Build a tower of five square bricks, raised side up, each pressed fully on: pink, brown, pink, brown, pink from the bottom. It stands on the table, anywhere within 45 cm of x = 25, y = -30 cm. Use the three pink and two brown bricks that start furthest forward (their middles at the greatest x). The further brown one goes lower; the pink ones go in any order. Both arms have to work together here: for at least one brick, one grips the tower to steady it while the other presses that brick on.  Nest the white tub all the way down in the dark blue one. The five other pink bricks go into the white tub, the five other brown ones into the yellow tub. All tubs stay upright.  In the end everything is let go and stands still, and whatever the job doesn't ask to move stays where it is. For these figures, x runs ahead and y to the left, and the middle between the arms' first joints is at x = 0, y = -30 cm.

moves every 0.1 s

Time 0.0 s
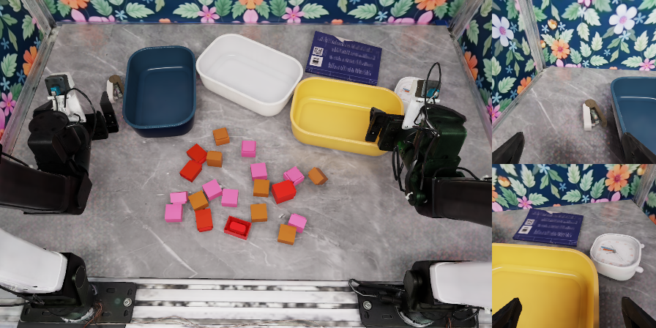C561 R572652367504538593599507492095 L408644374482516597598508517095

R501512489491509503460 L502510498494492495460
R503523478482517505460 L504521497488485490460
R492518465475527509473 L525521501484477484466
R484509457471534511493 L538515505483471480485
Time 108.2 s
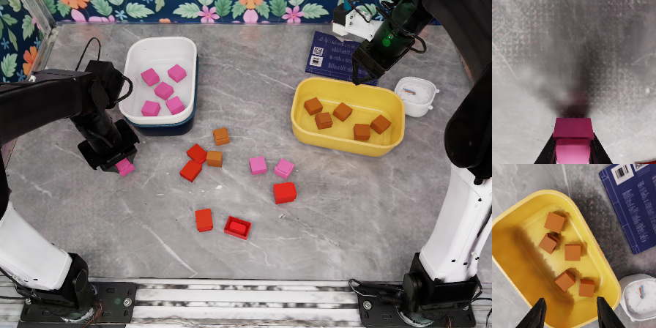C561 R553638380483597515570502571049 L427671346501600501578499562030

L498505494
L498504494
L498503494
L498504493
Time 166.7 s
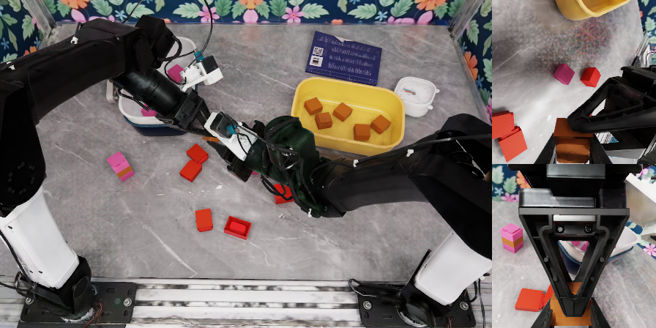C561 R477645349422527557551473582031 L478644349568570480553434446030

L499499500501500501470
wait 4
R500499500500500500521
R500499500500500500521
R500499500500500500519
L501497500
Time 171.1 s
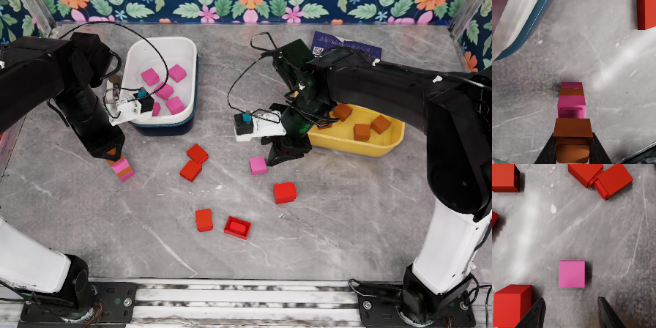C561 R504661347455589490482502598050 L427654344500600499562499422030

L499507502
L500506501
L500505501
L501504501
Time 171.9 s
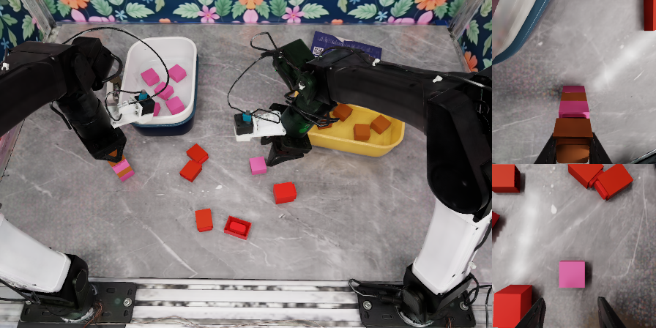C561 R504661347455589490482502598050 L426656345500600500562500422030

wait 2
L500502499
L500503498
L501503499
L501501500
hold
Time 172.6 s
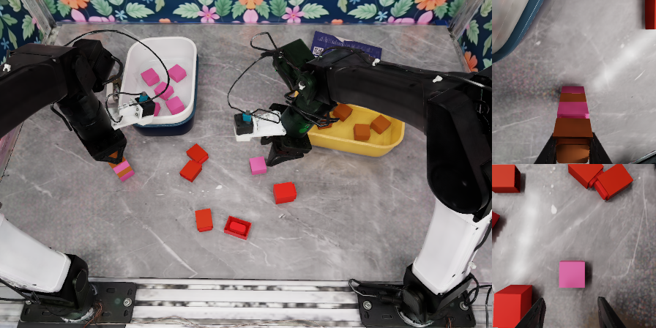C561 R504661347455589490482502598050 L426657345500600499562499422031

hold
L501499501
L501498501
L501498501
L501498501
L501498501
hold
L501499501
L501500501
hold
hold
hold
hold
L500499501
L500497501
L501497501
L501497501
L500498501
L500499501
hold
L500500501
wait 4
L501496501
L501492501
L503486501
L506481499
L507483497
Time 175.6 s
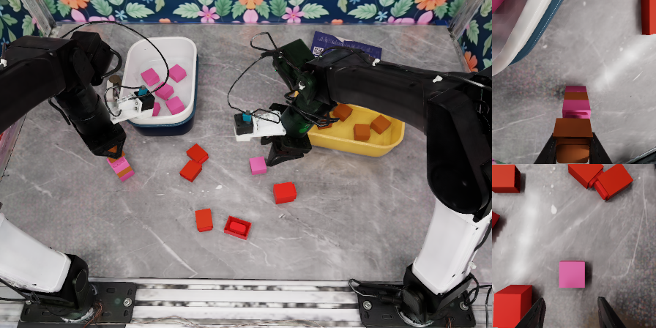C561 R504661347455589490482502598050 L427654346500600501562500422031

L508486495
L503494494
L499499495
L497503496
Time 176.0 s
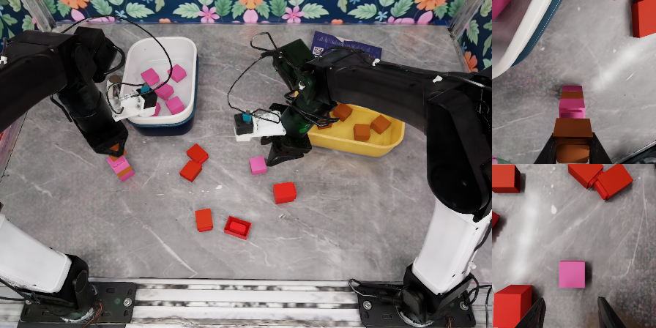C561 R504661347455589490482502598050 L428652346500600500562500421031

L495505496
L496505496
L497504496
L497503496
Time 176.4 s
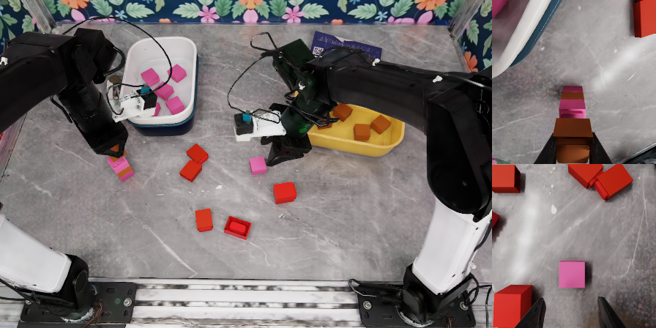C561 R504661347455589490482502598050 L428653346500600500562500422031

L497502496
L497502496
L497502496
L498502496
L499501498
hold
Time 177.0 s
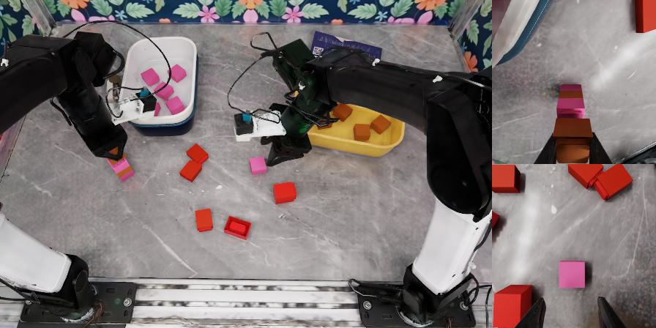C561 R504661347455589490482502598050 L427654345500600498562499422031

L500498500
L500498500
L500498500
L500498500
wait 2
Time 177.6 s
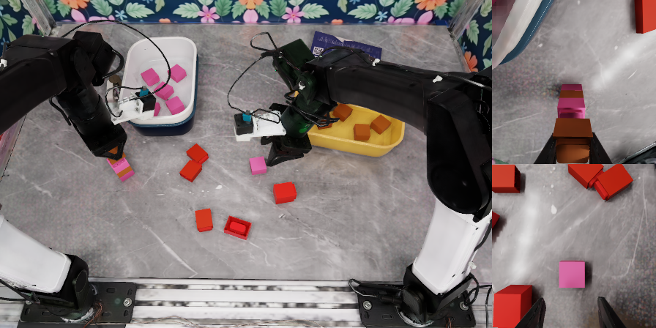C561 R504661347455589490482502598050 L427653345500600499562499422031

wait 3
L499502500
L498504500
L497506500
L497507501
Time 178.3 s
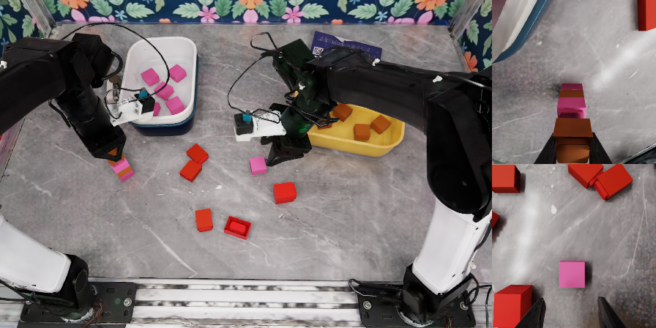C561 R504661347455589490482502598050 L427655344500600499562499422031

L498507501
L500506502
L500505502
L501504502
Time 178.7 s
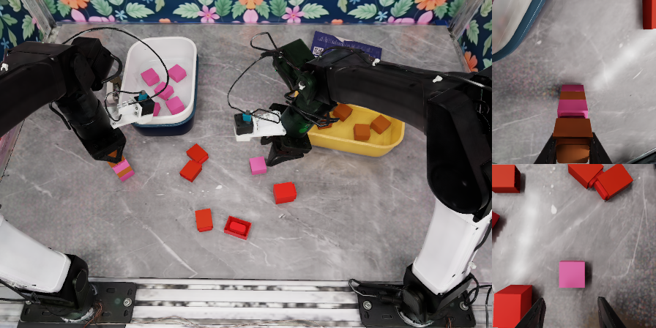C561 R504661347455589490482502598050 L426656344500600499562499422031

L501504502
L501504501
L501503501
L500503500
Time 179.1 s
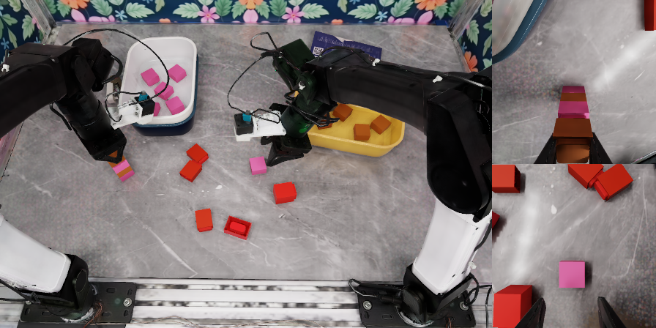C561 R504661347455589490482502598050 L426657345500600500562500422031

L500502500
L500502500
L500502500
L500502500
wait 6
L500504500499500500505
L500506499
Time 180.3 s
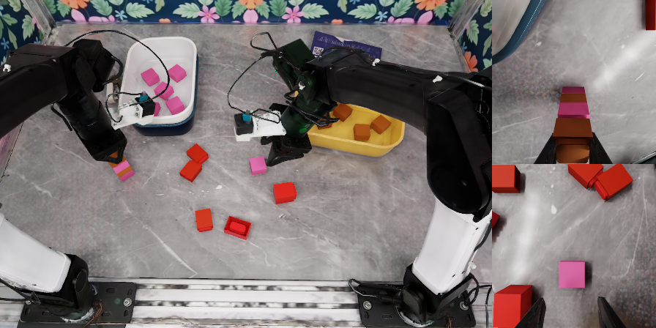C561 R504661347455589490482502598050 L426657345500600500562500422031

L500508497498500500500
L500511495497500501500
L500514492496500499500
L499514490496500498500
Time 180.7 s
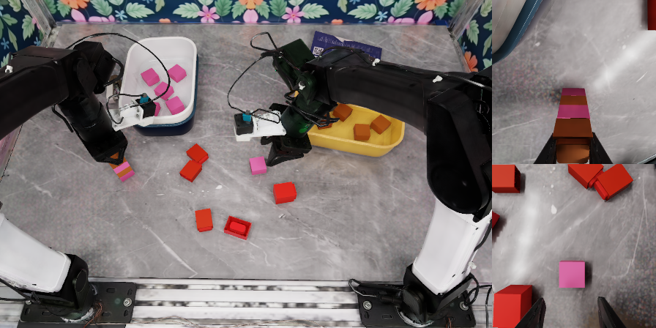C561 R504661347455589490482502598050 L426658345500600500562499422031

L499516488495500498500
L499519485493500499500
L499521485489500503500
L500524484486500506500
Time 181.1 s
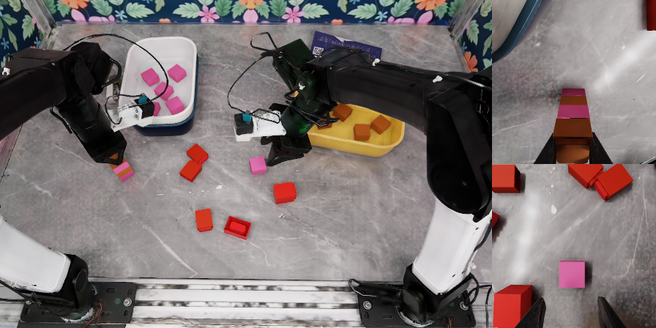C561 R504661347455589490482502598050 L426658345501600500562499422031

L499526482485500506500
L498526481486500505500
L497526479488500502500
L497526477488499501500
L497526477489500501500
L498526478489500501500
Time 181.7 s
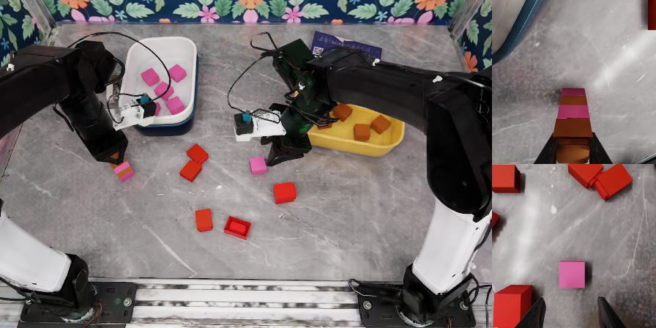C561 R504661347455589490482502598050 L426658345500600499562499422031

L498527478488500502500
L498527478487500502500
L498526479487500502500
L498525479488500502500
L498525479488500501500
L498525479488500501500
R496505502501500501500 L499509491495500501490
R493510504502501502500 L500493503503500500490
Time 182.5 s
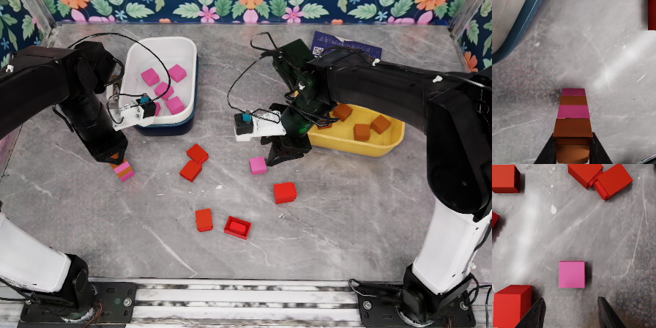C561 R504661347454588491482501598050 L426658345500600499562499421031

R488522502 L500496501
R485534498 L500498500
R487537492 L500498500500500500520
R490532490498499498500 L500498500500500500520
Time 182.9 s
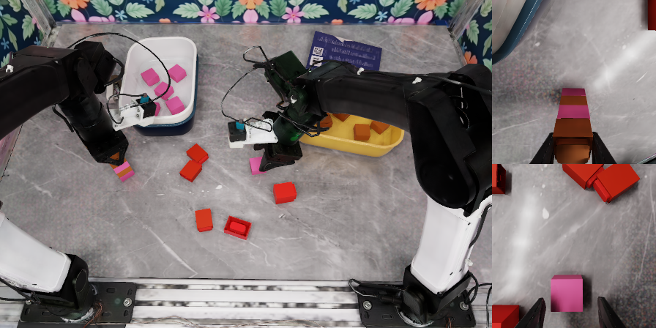C561 R500668347453588491482501598050 L426658345500600499562499421042

R495519494 L502491499500499499514
R498512497 L503484498
R501510496 L511471505506495492500
R503510495 L519459514514491485500
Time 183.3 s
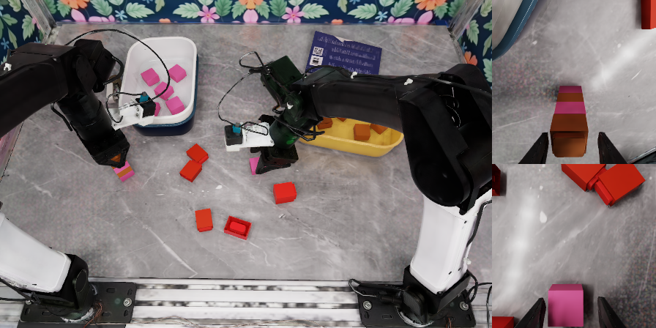C561 R498670347453588492482500598050 L427656344502600499563498422049

R503510495498500498500 L529452522525484475500
R503509495 L536450527533480468500
R503509495 L541452526535479462506
R503508495 L544456525534481458506
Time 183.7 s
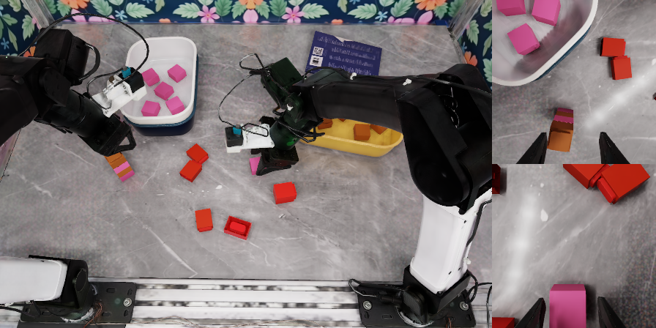C561 R499671346453588491482501598050 L436644348527592529575498434053

R502506497499500498460 L546453527534486453500
R501503499500500499460 L547446529535491450500
R502494496498500498468 L548438528535498448500
R504486492496501498470 L548430526536504448500
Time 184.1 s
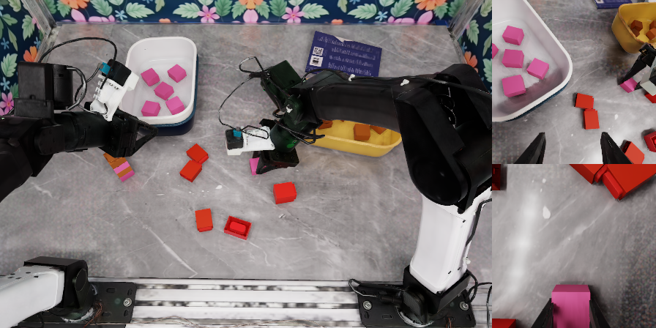C561 R499672345454588490483502598031 L448638351558562553578478441054

R501469492490505499470 L548429521535511450500
R498452492485509501470 L547428516534517452500
R489442500476518505490 L547434515531518459500
R483441503467525509490 L547443515528518464500
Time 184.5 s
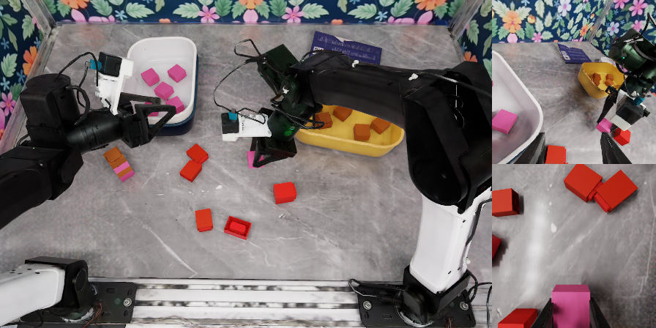C561 R497661346452586483492515599031 L459630357579524557562461431054

R481448505459530511490 L543459511520515474500
R483458506452533510490 L536470508515511482500
R482461507450534511490 L522471503513507489500
R479457510450535512490 L510469500512503493500
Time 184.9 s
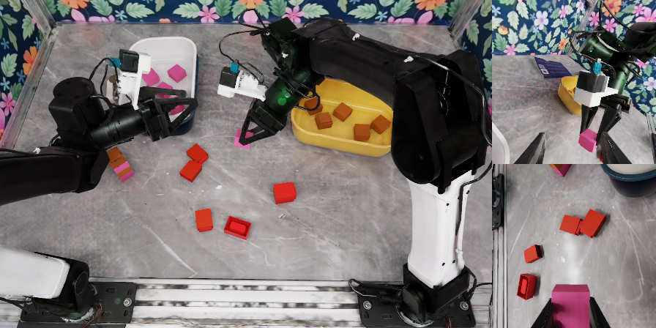C561 R491650351436571471519552583031 L468629360586509550548456424054

R477453514451535513490 L505471499511502495500
R476451519452535514490 L505477499509502496500
R475449523455534516490 L504479498508502497500
R475448528458533517490 L504481498508502497500
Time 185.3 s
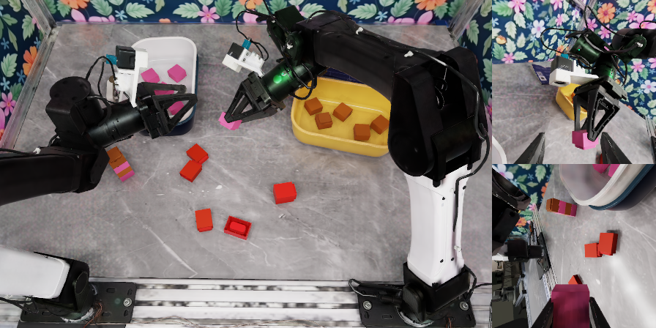C561 R484642356419550470536584540031 L469626360587505550547458423054

R477446526459532518490 L504484499506501498500
R480437525461532518490 L503487499505501499500
R482431523463531518490 L502491500503500499500
R483429522463531518490 L500493501
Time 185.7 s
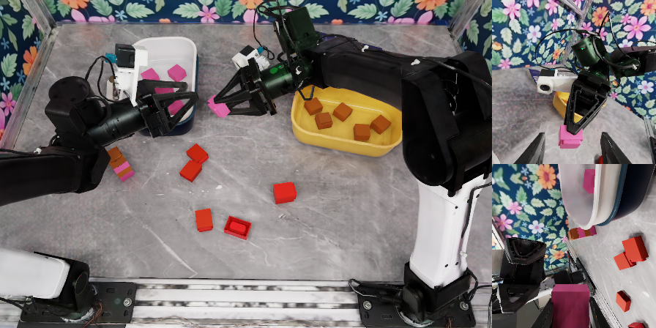C561 R480636361407532482534593490031 L470624360587502549545460420054

R487442515472524515490 L500494501
R491455508480518511490 L500497501
R493463506491511508490
R496467506500506507490
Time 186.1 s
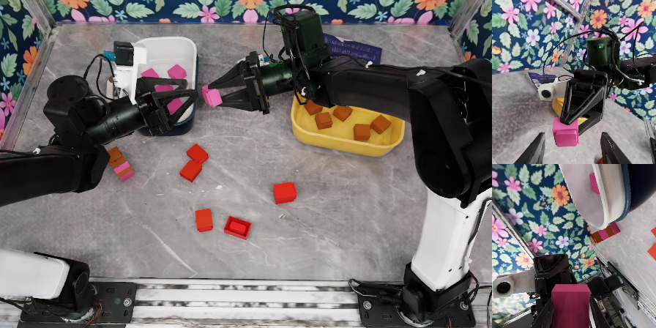C561 R477631363403523492525588460031 L470622360587501549545461420054

R499470506505504506490
R500473504507502505490
R501475503507502505490
R501475503508501504490
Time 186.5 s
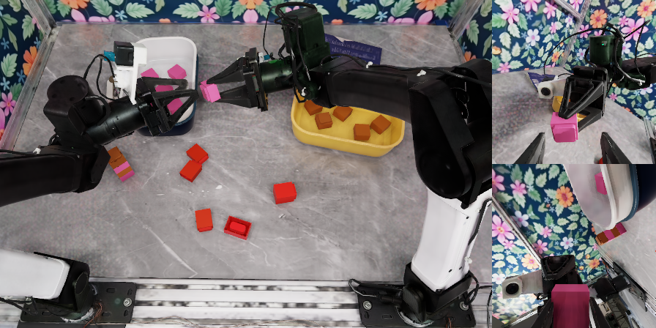C561 R477628363402521493522589459031 L470622359587501548545461420054

R501478502508501504490
R501485502506501503490
R500493503503500501490
R500500502
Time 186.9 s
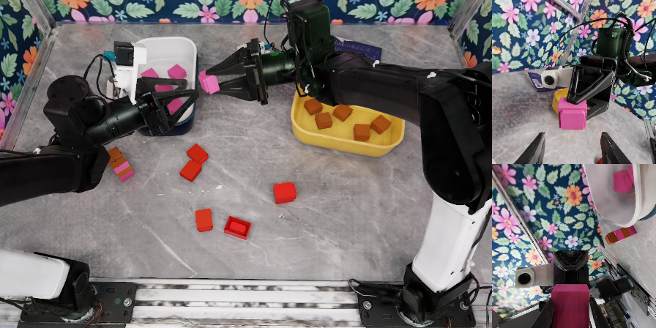C561 R477623364402518495519592464031 L470622360587501549545461420054

R500502502
R500502502
R500502501
L500501502
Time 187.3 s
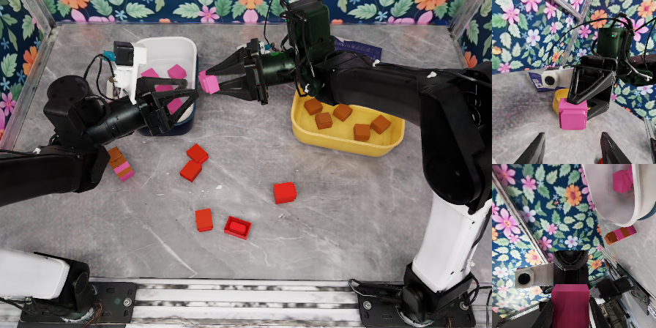C561 R477623364402519495519591464031 L470622360587501549545461420054

L501500503
R500502501 L506500506
R500502501 L510501509500499500500
R500503500 L515504512
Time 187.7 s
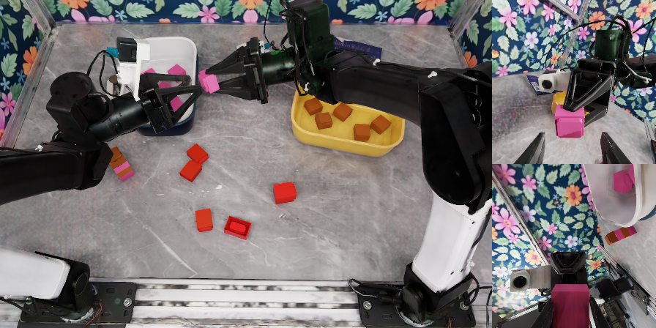C561 R477623364402519495520591465031 L472621361588500548545462419054

R499503500 L516506514
R499503500 L514505512499499500500
R500503500 L510503509
R500503500 L505503506
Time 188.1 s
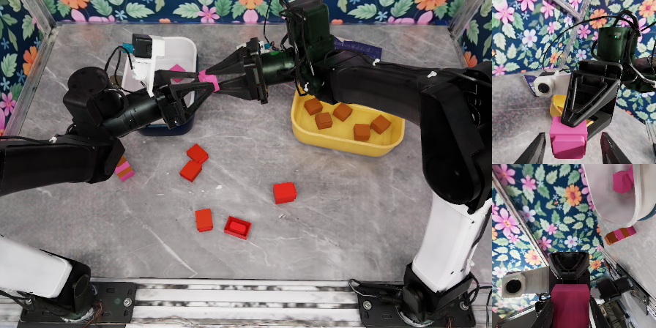C561 R477623364402519495520591464031 L477622363588501548545461419054

R500502500 L502503505
L500503504
L500503503
L500503503
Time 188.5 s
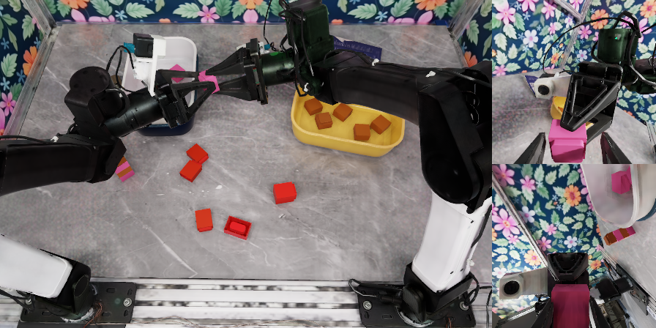C561 R477623364402519495520591464031 L477622363587501549545461420054

L501503503
L500503502
L500501501
hold
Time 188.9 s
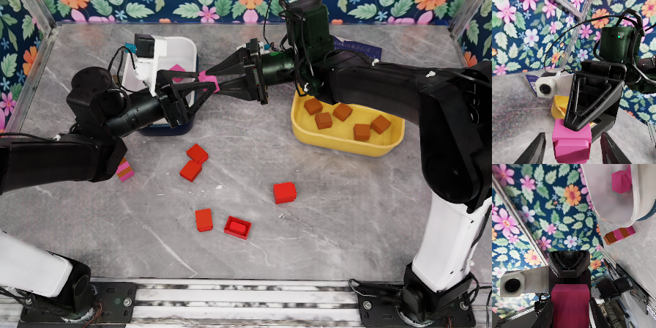C561 R477623364402519495520591464031 L477622364587501549545461420054

hold
hold
hold
hold
L500501500500501500460
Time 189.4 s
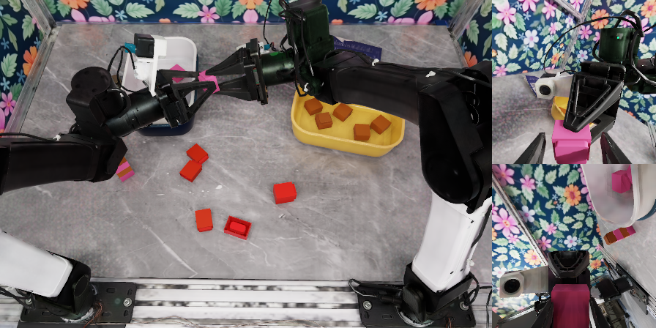C561 R477623364402519494520591464031 L477622364587500549545461420045

L500501500500501500460
L500501500500501500464
L500500499500501500470
L500500499500501500470
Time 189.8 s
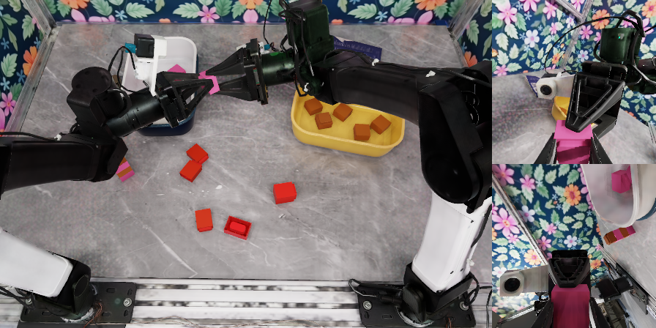C561 R477623364402519494520591464031 L477622364587500549545461420031

L501500499500501500470
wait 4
R500500500500501500522
R500500500500501500522
R500500500500501500519
hold
